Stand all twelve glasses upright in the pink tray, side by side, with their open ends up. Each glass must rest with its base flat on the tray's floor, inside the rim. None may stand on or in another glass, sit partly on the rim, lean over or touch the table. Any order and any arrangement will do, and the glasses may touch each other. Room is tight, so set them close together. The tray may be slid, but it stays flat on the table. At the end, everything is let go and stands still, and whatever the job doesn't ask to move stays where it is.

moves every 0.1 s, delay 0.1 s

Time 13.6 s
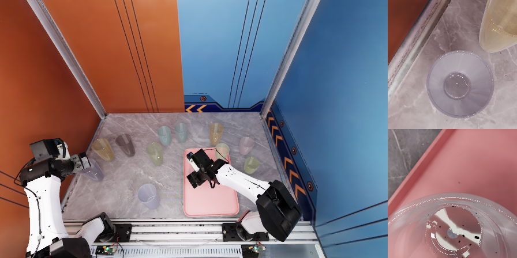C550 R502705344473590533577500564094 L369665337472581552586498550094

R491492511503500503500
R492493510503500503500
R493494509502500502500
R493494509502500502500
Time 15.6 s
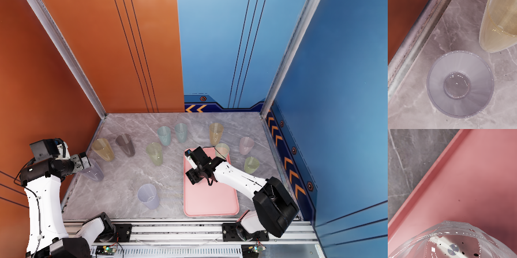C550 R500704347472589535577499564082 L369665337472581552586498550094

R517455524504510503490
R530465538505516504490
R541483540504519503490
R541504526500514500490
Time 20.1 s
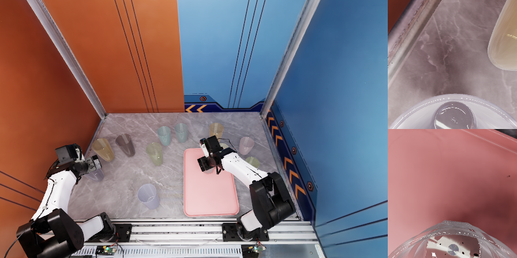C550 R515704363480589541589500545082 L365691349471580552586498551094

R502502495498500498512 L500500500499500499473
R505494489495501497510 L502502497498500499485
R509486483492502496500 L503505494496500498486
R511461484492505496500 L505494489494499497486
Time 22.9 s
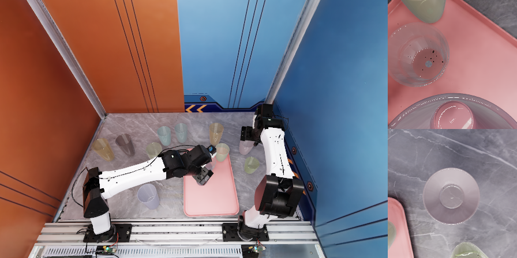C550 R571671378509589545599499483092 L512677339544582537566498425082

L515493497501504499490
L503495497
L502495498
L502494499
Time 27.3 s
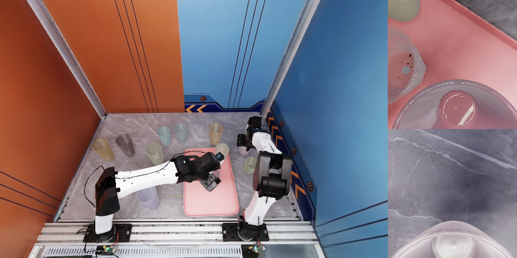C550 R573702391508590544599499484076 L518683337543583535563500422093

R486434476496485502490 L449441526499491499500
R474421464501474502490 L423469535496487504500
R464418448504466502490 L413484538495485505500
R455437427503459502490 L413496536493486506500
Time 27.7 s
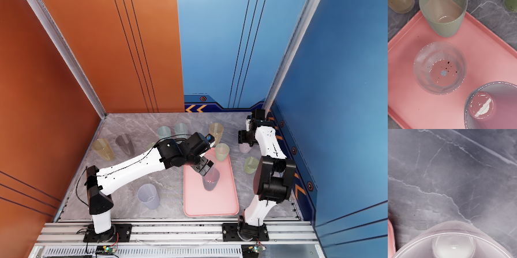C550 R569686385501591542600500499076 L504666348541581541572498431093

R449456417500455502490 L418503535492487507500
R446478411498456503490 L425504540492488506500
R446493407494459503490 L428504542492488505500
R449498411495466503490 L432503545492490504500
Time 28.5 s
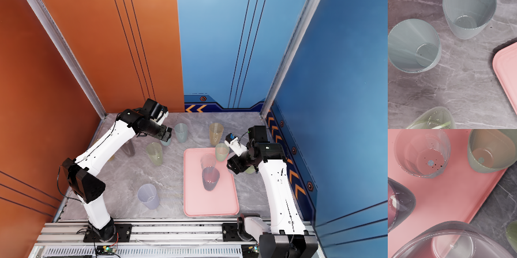C550 R542668342472588538578497563076 L456664384519586547593500463093

R491503481497497502490 L473505534495500500500
R497503489497500502490 L487504513496503500500
R497503491497501502490 L497501501496504499500
R497503491497501502490 L502502494496504499500
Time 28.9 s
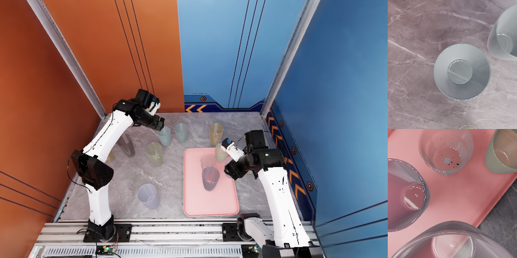C550 R539667338470588537574497567076 L447665397516587547595501468093

R498503491497501502490 L503502494496504499500
R499502492498501502490 L502502495497503499500
R499500494 L502502495497503499500
R499499497 L502502496497502499500
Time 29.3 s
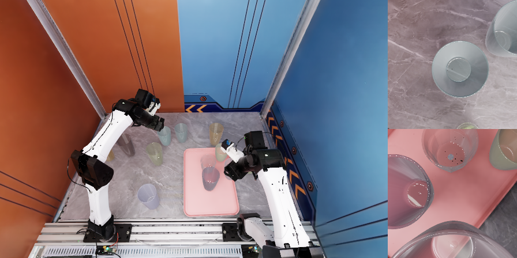C550 R539668336470589535575499567076 L447665396517587545594500466093

L501502498
hold
L499502499
L498502500
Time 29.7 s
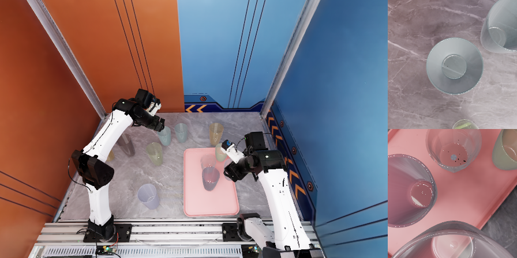C550 R538668336469588535575500567076 L448665395518588543593498464093

hold
hold
hold
hold
hold
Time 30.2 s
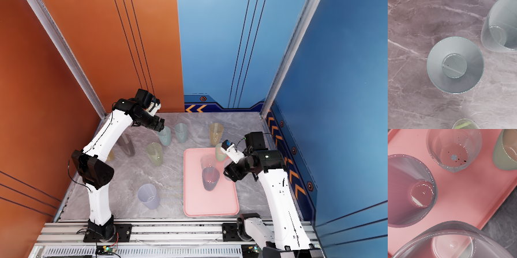C550 R538668336469588535575500567076 L447665395518588543593498464093

hold
R500504503502499500490 L503503506503500499500
R501508505503499500490 L506505511505500498500
R502519506505499500490 L509515514507500498500
R504525508507500500490 L511520516509500497500
R504534507507500500490 L511533515507500498500
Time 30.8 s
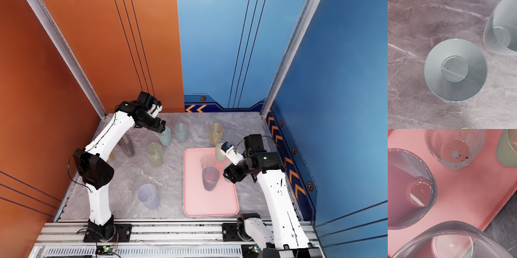C550 R539675335469589534575501566076 L448675397518589542593498464093

R503538508507500500490 L511536515507500497500
R501540508506499500490 L511533517506500498500
R501539508505499500490 L511536517504500499500
R501531509506499500490 L513529522503500499500
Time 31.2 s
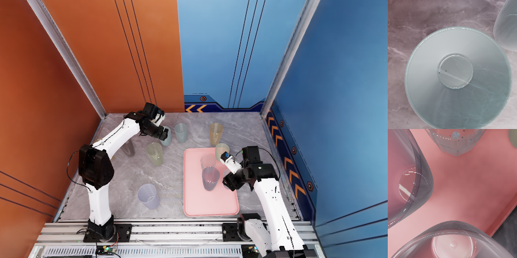C550 R539690333469589533575502566076 L449689399517589541593498464093

R501525509506499500490 L513529523
R500517507505499500490 L513520523
R500514505504499500490 L515504525504500499500
R500506505504499500490 L513490520506500498500
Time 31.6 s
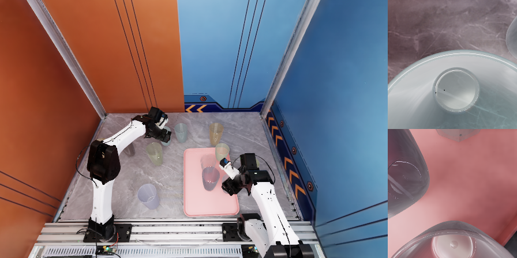C550 R539700332469589532575503566076 L451701404516591539593498464093

R500501505504499500490 L509487513505500498500
R500499504 L506491506503500499500
R501499503 L506493504
R501498503 L506494503
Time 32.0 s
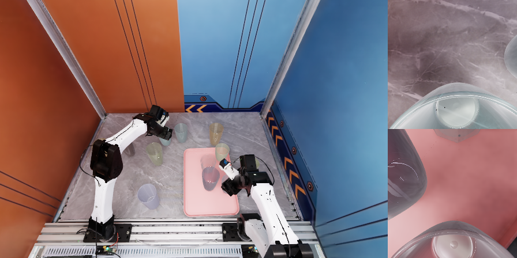C550 R539702333469589533575502566076 L452699407518589541593498464093

R501499503 L505495503
R500499502 L504496503
R500499502 L504498502
L503500500
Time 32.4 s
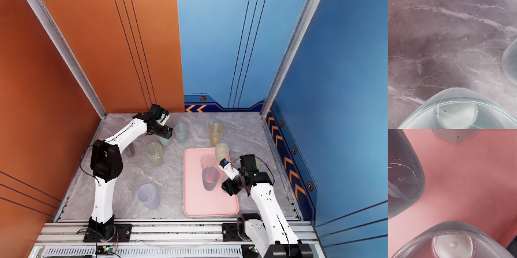C550 R539701333469589534575501566076 L453698408518588543593498464093

L501502499
hold
hold
hold
R500500497498500500518 L499500500500500500469
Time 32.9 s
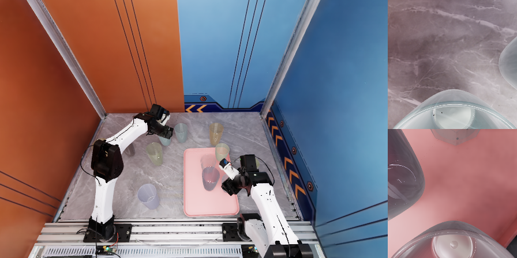C550 R539701334469588535575500567076 L454698408518588543593498464093

R500502493496500500518 L499500500500500500469
R500491488494501500514 L498502496498500501484
R501480482491501499500 L496504493497500502486
R502453483490505499500 L496493492496500502486
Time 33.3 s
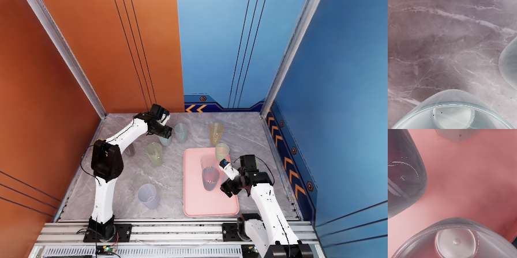C550 R539701332468589533575502567093 L454698408518588543593498464078

R504432485491509498500 L495482490495499502486
R505415496496515498500 L507464479499502501490
R506412502499519498500 L520449470503506499490
R504424524500522498500 L534450447503513499490
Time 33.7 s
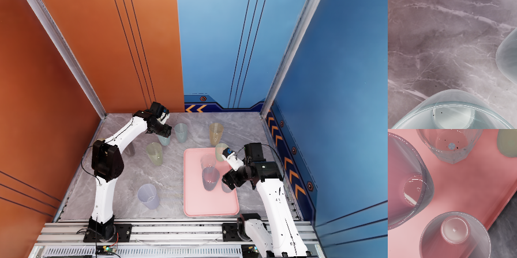C550 R539675334470587538579500561093 L454694406517590540593498464078

R502438545500525499500 L542446431504519498490
R499472566496526499500 L542453420504523497490
R498496579494527499500 L539463419503526498490
R497510582494525498500 L537473420501526499490
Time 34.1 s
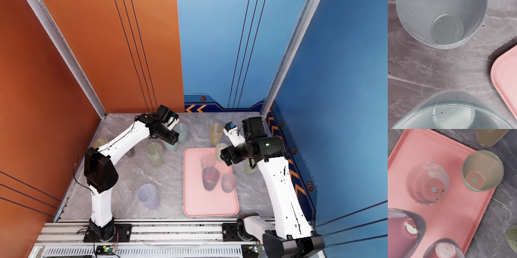C550 R537656350476586545589501546093 L468682386525589537585499447078

R497508584497524497500 L538478422501527499490
R495501585500520497500 L538480421500526499490
R493500585501516497500 L537480420500525498490
R495499571502512497500 L535478423501521497490
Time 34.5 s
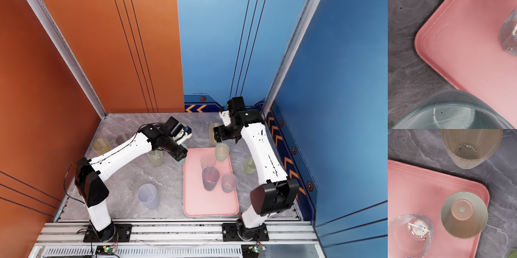C550 R534660381486589543596503527093 L485678358534590528565499424078

R496501555502508497500 L533478426501517497490
R500501528501506497500 L526480441501512497490
R501500511500504497500 L518482455501507497490
R503501501499503497500 L507484477501502497490
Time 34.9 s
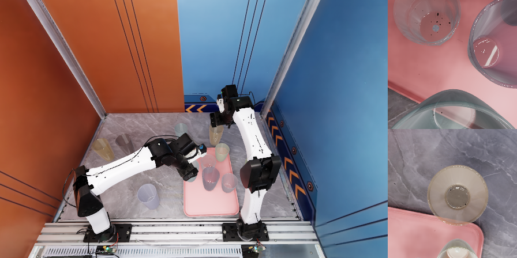C550 R532660394487588546597503523093 L497675338539590520550498413078

R503502500499503497500 L499483493502499497490
R502502501499503497500 L496483501503498497490
R502502501499503497500 L496483501503499496490
R502501501499502497500 L497482501503499496490
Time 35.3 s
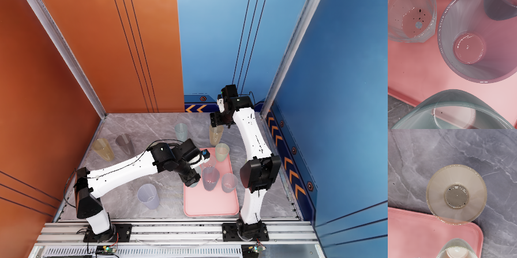C550 R532660394488588546598502522093 L498675334538590519549498413078

R501502501 L498482501503499496490
R501504501 L498484501502499496490
R501504500 L499487500502500497490
L499493500
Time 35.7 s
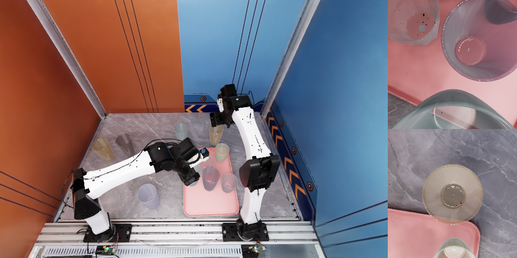C550 R533660395491589545598500520093 L497671334541589521549498413078

hold
L500502501
L500502501
L500502501
L500502501
L500502501
L500502501
L500502501
L500502501
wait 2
L501502500
R498502506503500501500 L504504503501500498490
R497505512506500501500 L508507506502500495490
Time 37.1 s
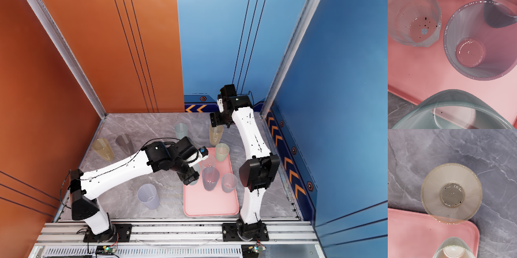C550 R533660395491589545598500520093 L497670334542588522549498413078

R496517516507500501500 L508521507502500495490
R495523517508500502500 L506534506502500495490
R496532517508500502500 L502543503501500497490
R496535517508500502500 L501542501502500497490
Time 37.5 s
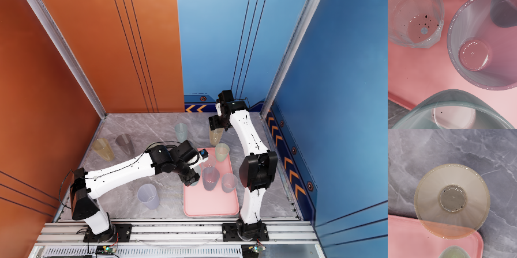C550 R532674397491590544598500520093 L497682335540589522550498414078

R496536518506500501500 L503533501502501496490
R496537520504500501500 L504527500502501495490
R495528524504500501500 L503520500502501496490
R495530526501500500500 L500519498501501498490
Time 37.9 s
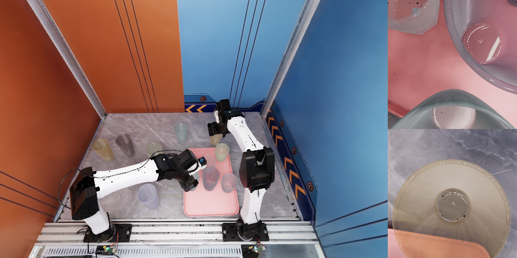C550 R532685400491589545598500520093 L496693335540589521550498413078

R495523524 L500512498
R495512524 L500507499
R496498519504500501500 L501504499
R497491513505500501500 L500504498
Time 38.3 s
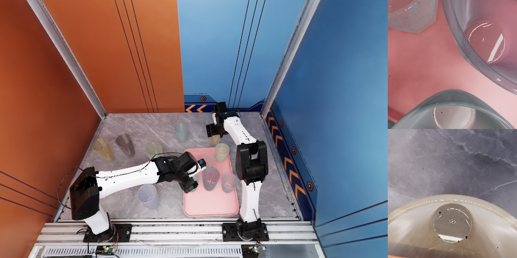C550 R530694406491590542598500520093 L496696335541589522550499413078

R498493507504500501500 L499504498
R499494505 L498504498
R499494505 L498503498
R499495504
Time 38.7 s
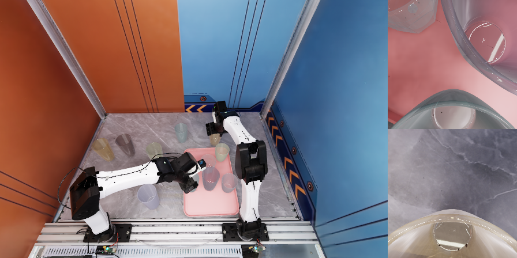C550 R530694408491590544598500520093 L496697335541589522550499413078

R499495503
R499496502
R500496501
R500497500
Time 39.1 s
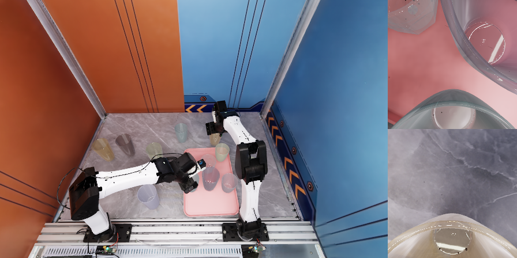C550 R530693409491589545598500520093 L496697335541588522550499413078

R500497500
R500497500
R500497500
R500497500
R500497500
R500498500
R500498500
R500498500
R500498500
R500498500
R500498500500500500474 L497502498499499502517
R500498500500500500474 L494504496498499503517
R500499498499500499485 L489494494496499505513
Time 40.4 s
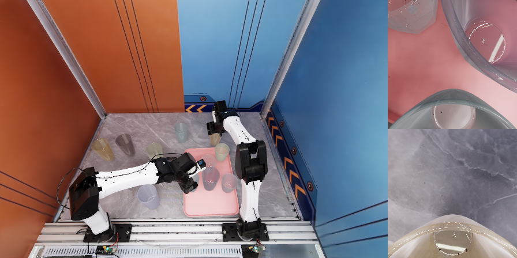C550 R530693409491589545598500520082 L496697335541588522549499413087

R501500495498500499486 L485483492495499507500
R502494492496501499486 L484456496497494505500
R503488488494501499490 L486430501500490501500
R491471488496500499490 L475417507502484497500
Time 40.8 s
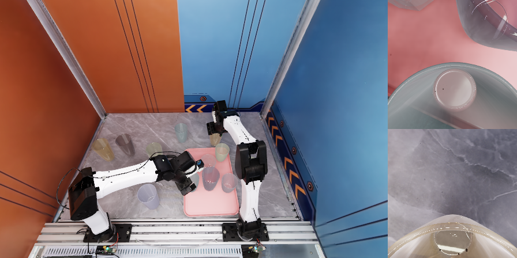C550 R530692408491590543598500520081 L492692333535592519551499414093

R479459489499498499490 L461418511503478496500
R462457480501492500490 L438441514502472498500
R451461470502488500490 L426460515502468499500
R467475452499488499490 L416482514501466500500
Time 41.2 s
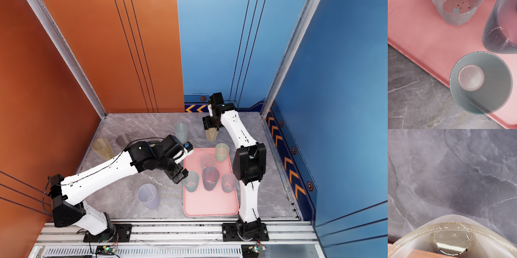C550 R521678405488588546597500526081 L480667337537588531567498425093

R485480442498490499490 L412497513500464501500
R503488448498495499490 L413507513499465502500
R510495460498498499490 L417508514499466501500
R506504480498499499490 L419507514500467501500
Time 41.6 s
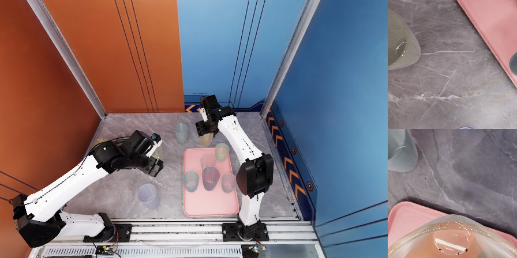C550 R514668389483587545594500535081 L451664341524587543589498454093

R504512491497499498490 L419505514501469500500
R502514498496499498490 L420504515502473500500
R502513499497499498490 L422504516502477500500
R502512499497499498490 L426505515501482500500
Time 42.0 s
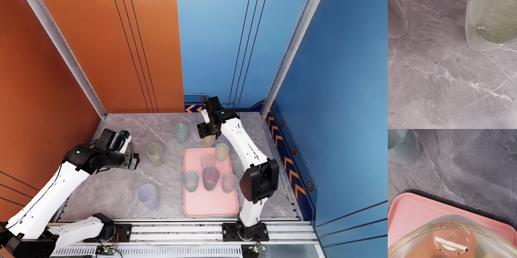C550 R515667386483587546594500535081 L421665345507587550599498489093

R502512499497499498490 L430505516501486500500
R501511499497499499490 L444504514501491500500
R501509500 L457503513501495500500
R501507501 L480502511
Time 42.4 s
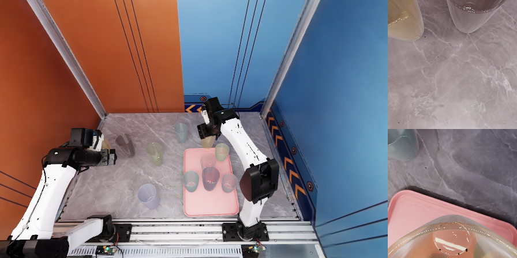C550 R515669385483588544593500536081 L396667347494587549599499514093

R500506501 L495502511501503499500
R500505501 L503500510501504499500
R499505501 L504500509501503499500
R500502501 L503500508
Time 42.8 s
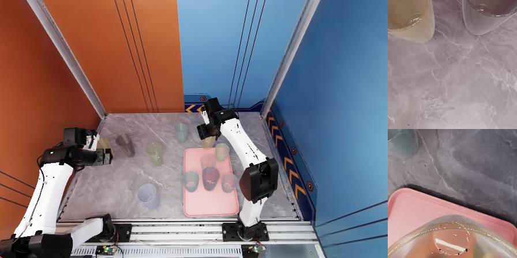C550 R515670385483589543593500536081 L392668347494587549599499513093

L502500508
L502500507
L502498505
L501497503
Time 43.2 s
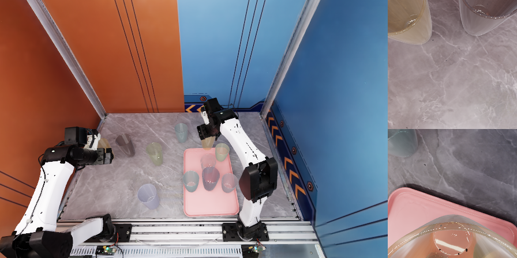C550 R515670385484589543593500536081 L393668349495587549599499512093

L500497502
L500498501
L500498501
L500498501
L500498501
L500498501
hold
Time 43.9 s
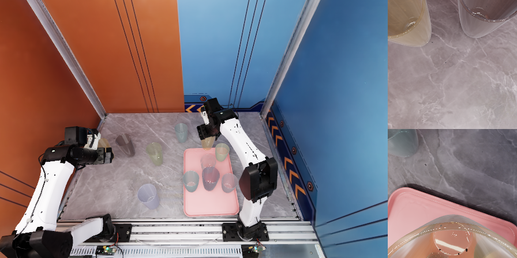C550 R515670385483589543593500537081 L393668349495587550599499512093

hold
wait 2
R498501504503501500490
R497503508505500501490
R497514509505500501490
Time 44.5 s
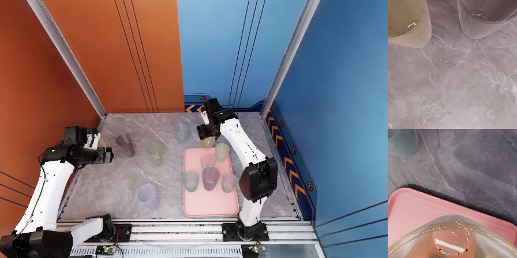C550 R515671386483589543593500537081 L393668350495587550599499512093

R498521508505500502490
R499527505505501501490
R500527503505501501490
R500519504505501501490
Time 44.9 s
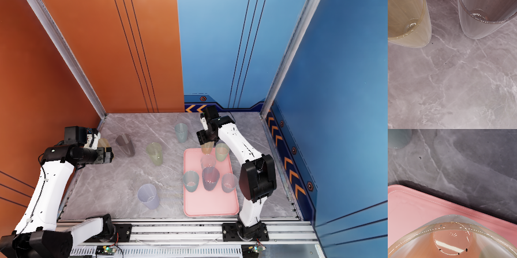C550 R515684385484590540593500537081 L393668350495587550599499512093

R499511505506500502490
R499504505506500502490
R500505502505500501490
R500499501504500501490
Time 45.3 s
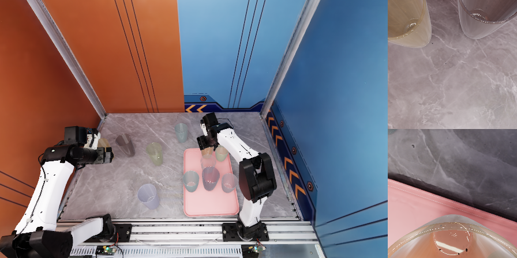C550 R515692385484590540593500537081 L393668350495587550599499512093

R501498500
R501498500
R501498499
R501498499
